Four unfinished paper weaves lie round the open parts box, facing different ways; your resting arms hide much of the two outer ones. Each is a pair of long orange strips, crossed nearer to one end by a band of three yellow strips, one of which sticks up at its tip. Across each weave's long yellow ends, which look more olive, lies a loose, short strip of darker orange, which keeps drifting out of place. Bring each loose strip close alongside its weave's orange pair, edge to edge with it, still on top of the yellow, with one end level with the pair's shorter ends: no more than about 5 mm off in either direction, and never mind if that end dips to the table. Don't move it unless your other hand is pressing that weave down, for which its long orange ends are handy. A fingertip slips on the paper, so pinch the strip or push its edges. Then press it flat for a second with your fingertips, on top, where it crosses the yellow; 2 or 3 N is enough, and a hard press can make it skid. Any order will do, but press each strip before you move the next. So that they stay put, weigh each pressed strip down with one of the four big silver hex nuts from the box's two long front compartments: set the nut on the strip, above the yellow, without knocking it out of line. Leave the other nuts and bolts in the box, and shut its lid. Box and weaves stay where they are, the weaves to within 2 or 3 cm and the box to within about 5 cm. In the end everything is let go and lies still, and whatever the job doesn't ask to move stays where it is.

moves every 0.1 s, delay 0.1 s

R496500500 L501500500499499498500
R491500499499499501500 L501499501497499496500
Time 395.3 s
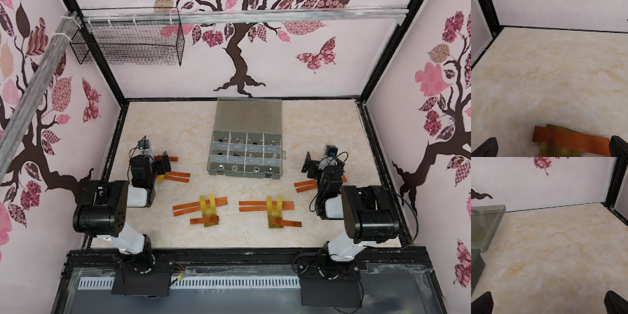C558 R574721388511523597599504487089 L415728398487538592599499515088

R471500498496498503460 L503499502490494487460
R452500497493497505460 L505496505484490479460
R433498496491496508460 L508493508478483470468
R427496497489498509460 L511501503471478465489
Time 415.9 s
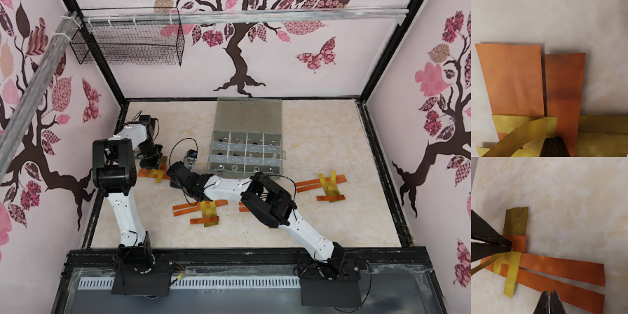C558 R438738378454564561584554506000 L414748392498600495509505599000

R504468494500495494538 L500465507504500500500
R508470489501491489538 L500448507504500500500
R517482477502481477526 L501442505505503499500
R525493467501473467500 L503443499505505498500
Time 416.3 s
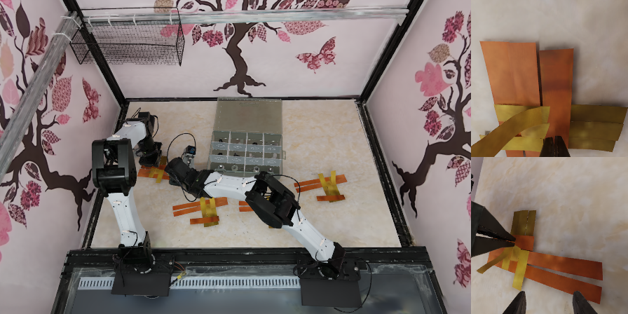C558 R440731377456566560587549510037 L414743394498600496509504600000

R531501460500465460500 L509459484505516494500
R534503453499459457500 L514472474506526489500
R535503450497454457500 L520481465511538485500
R536501449495452458500 L523484464515546482500
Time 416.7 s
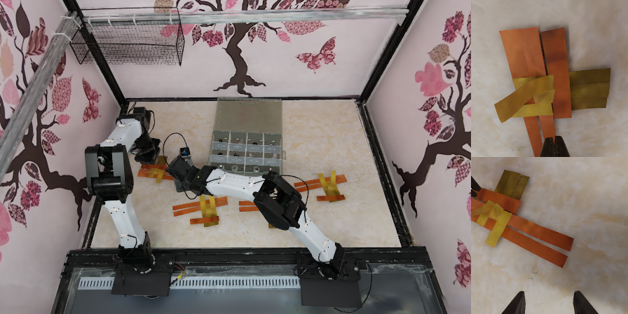C558 R448730369465579549591517538037 L417734389503600499525501597000

R537500449493450461500 L526484468522551480500
R539500448491448463500 L529483474528554480500
R541500446489446466500 L530484475532554480500
R541499446487445468500 L531483475535554481500
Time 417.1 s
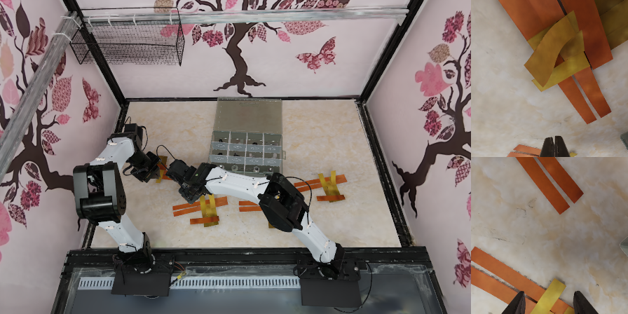C558 R458730357478592532565490575037 L423734373521598505563482576000

R540498447484445472500 L531483476539553482500
R539496448483446475500 L531482476542552483500
R534502454483454480500 L531482475545550485500
R530507460484462484500 L531481475548548485500
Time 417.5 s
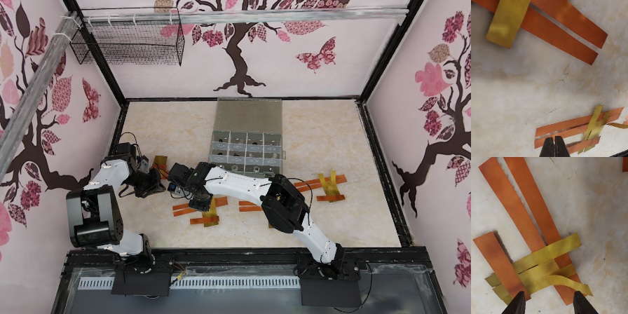C558 R468730346491599514517488598037 L430734360542589515584455530000

R522514470488475489500 L529485478547543487500
R517520477490484492500 L526488482545538488500
R514518482492491494500 L520501492537528491500
R508512486494495496500 L515511500529520492500
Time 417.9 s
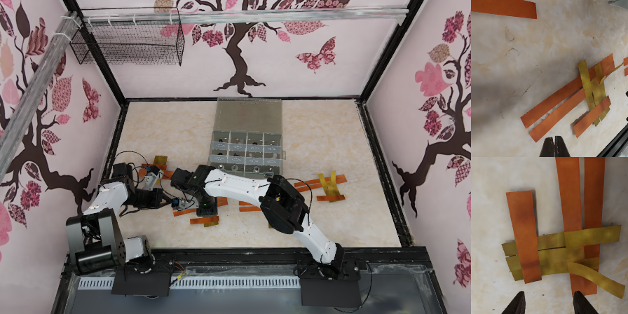C558 R473733341498600505492495600037 L437735348559577524580444480000

R505507488494497498500 L510510508521512494500
R506506488494498497500 L506505513517507495500
R507506487494499497500 L504495517515504496500
R508506487494499496500 L503491515512502496500
